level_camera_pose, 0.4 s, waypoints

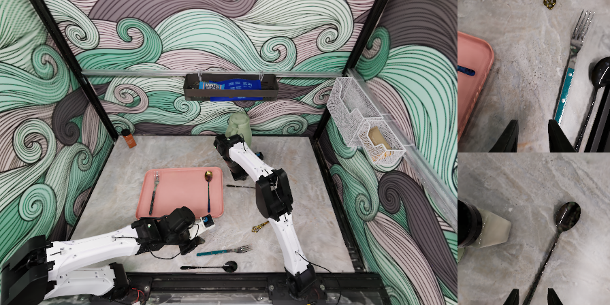R 69 793 536, 31 94 14, 32 4 -95, 32. L -97 795 265, 51 83 24, 40 2 -92, 33. Camera 877, 1 76 65, 100 -1 0
R517698384531594514532504405032 L476699316551583524540502408033

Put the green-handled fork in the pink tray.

R522701381529596503515499401033 L482701310552585513525499403033
